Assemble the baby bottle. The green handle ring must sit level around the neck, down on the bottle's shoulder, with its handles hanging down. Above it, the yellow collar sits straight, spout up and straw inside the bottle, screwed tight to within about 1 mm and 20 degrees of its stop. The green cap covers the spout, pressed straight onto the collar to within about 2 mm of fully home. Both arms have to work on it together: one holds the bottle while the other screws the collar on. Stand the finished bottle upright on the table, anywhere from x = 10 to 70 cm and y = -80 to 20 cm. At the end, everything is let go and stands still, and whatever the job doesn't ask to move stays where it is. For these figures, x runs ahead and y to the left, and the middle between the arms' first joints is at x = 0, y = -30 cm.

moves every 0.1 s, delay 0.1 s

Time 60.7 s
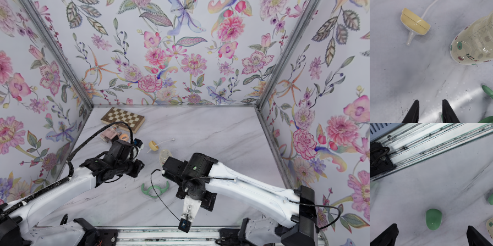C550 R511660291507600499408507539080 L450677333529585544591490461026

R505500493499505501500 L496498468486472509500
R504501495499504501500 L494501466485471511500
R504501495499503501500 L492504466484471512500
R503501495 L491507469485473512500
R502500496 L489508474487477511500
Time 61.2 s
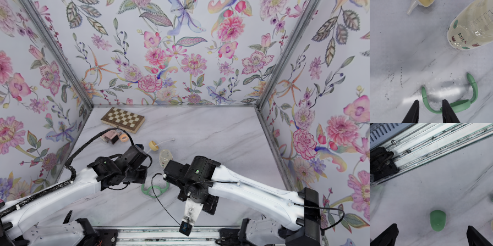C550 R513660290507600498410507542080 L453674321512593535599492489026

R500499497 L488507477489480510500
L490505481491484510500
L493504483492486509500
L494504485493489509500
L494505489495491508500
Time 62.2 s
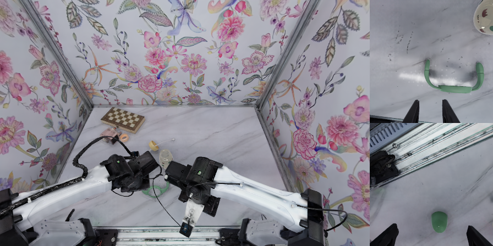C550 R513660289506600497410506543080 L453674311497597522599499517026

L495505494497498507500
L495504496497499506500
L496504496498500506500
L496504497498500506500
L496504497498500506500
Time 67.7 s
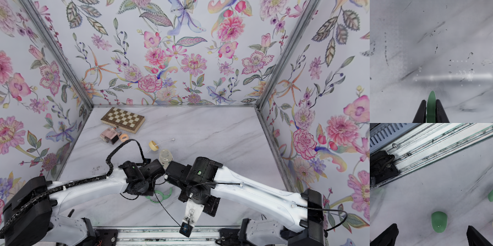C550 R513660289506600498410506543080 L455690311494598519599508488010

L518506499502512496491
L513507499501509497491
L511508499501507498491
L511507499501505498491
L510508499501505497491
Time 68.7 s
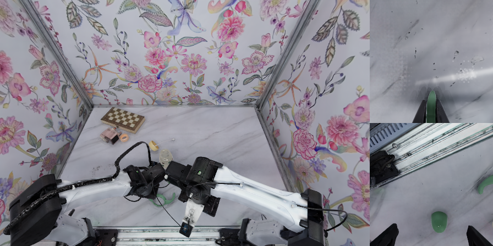C550 R513660289506600498410506543080 L459695312498598521597506477010

L506502498
L505502498
L504502497
L504502497
L503501498
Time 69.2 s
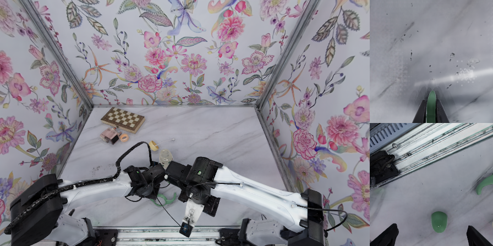C550 R513660289506600498410506543080 L460695312500598522597505476010

L501501498
hold
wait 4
L499500500500500500517
L499499500500500500517
L499499501500500500514
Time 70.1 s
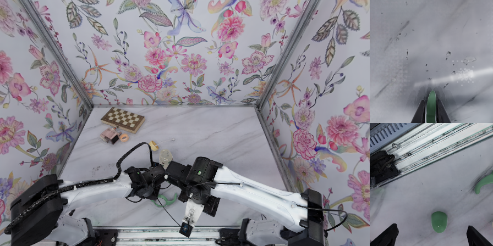C550 R513660289506600498410506543080 L460696311499598521597506475025

L502496502
L502483501
L502471499
L502458499
L503447501504500496500
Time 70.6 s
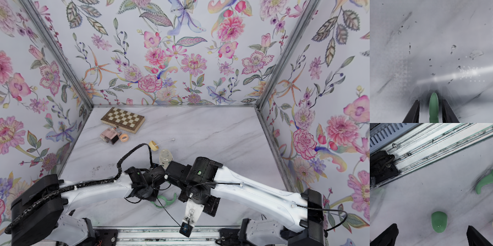C550 R513660289506600498410506543080 L459694310497598520596508474026

L495451511507504492500
L484461518509508491500
R489508505500499500460 L475474528512513490500
R478515511500498500460 L471484534513516489500
R467522516500498500464 L480488535514518488540
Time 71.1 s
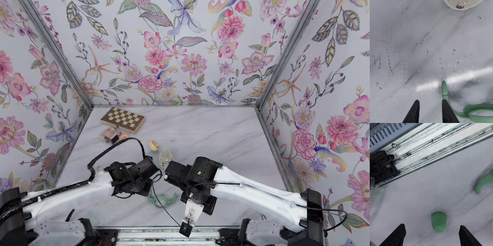C550 R511662290506600497410507543041 L451683315507596527595502468026

R460524519500497501485 L491485536515520487540
R458521520501497503493 L499483535516520487535
R457519520502496504500 L500482538517520486515
R457520520501496504500 L499481541518520485508
R465516517501496503500 L502480536517518486500
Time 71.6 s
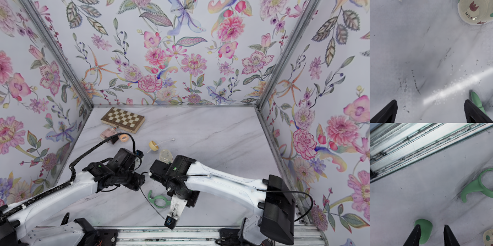C550 R498672296508600496409509541026 L442685326521592534588497453079

R468514515501496503500 L505478540519519486500
R471512513501497503500 L506478544520521485500
R478508510501497502500 L505479551521522484500
R486506506 L506481553521523483500
R493502503 L512477554523525483500
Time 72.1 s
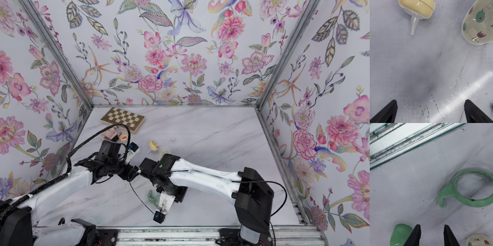C550 R490677300507600497409508540026 L439686338540583538577492437080

R495500502 L516471554524524483500
R495500502 L516465550524520485500
R495500502 L515464544523517487500
R496501502 L512467538521514489500
R498502501 L510470535518511490500
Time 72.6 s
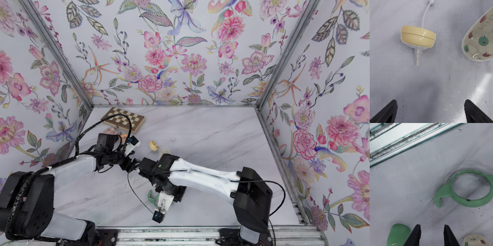C550 R488676301506600498408507538026 L442685351558571539562492422080

L507472531516509491500
L505473527514507492500
L504473525513506493500
L504474524513506493500
L504475524512506494500
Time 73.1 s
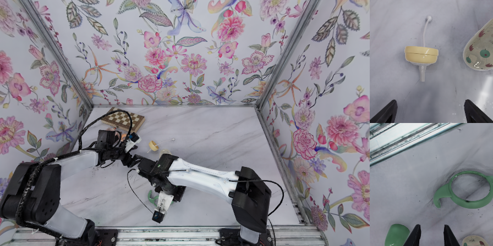C550 R488677301506600498408507538026 L444684356565566539556494417080

L503476524512506494500
L502476523512505494500
L501476520511504494500
L501477517510503495500
L501476516510502496500
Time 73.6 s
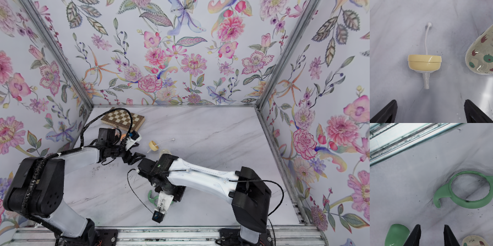C550 R488677301506600498408507538026 L444684359568563538552495415080

L501477515509502496500
L500477515509502496500
L500478515509502496500
L500481513508501497500
L500488507505501498500
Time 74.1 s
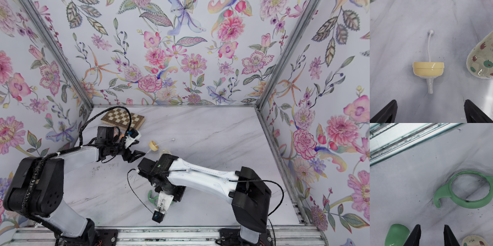C550 R488677301506600498408507538026 L444680362570559541551499414080

L501493502
L500496501
L500497501
L499498501
hold
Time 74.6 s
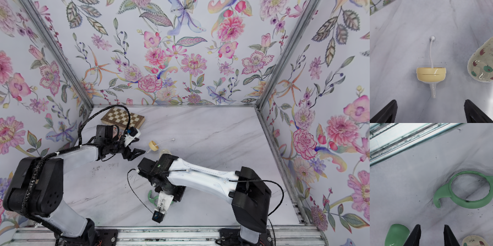C550 R488677301506600498408507538026 L445679363571557541550499414080

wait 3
R500508502500496500500
R500517503500491500500
R501527504500488500500
R504534504499487499500
R503526503499490500500
R502523503500492501500
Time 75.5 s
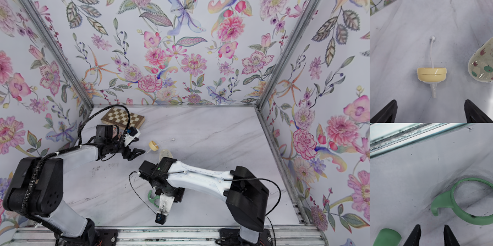C550 R488685301507600498404507527026 L445679363571557541550500414080

R502520503500494501500
R503521503500496500500
R504519502
R505517502
R506515502
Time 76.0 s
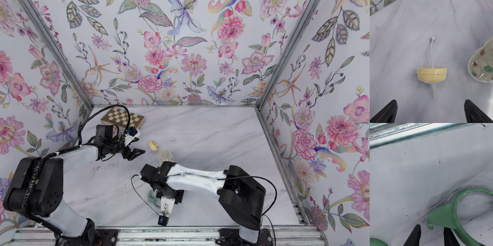C550 R487691301505600499403505522026 L445679363571557541550500414080

R506514502
R506514501
R507514501
R507513501
R507510500
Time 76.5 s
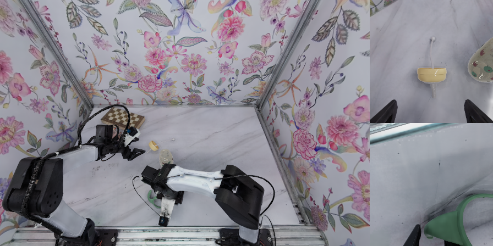C550 R487694302505600499402505522026 L445679363571557541550500414080

R507508500
R508506500
R508506500
R508506500
R508505500
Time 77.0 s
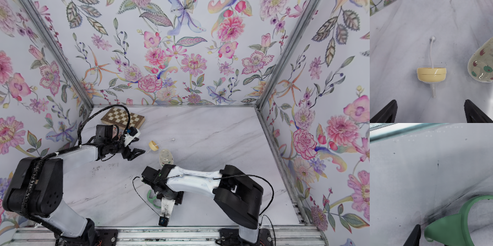C550 R487695302504600499402504522026 L445679363571557541550500414080

R507504500
R505502500
R503501500
hold
hold
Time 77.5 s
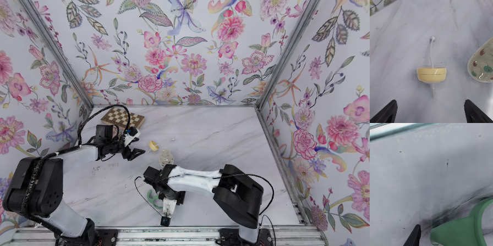C550 R489696302506600499403506522026 L445679363571557541550500414080

hold
R501500499500500500474
R500500499500500500474
R500500500500500500490
R500500500500500500491
R500500500500500500491
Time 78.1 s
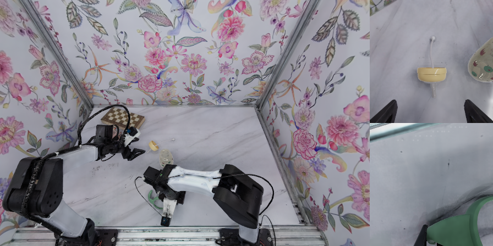C550 R489696302506600499403506522010 L445679363571557541551500414080

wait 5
R501486500500502501491
R501473500500503502491
R504469501499509506491
R505465502499515511491
R505468502498521514491
R508475499496523515491
R506481498495524516491
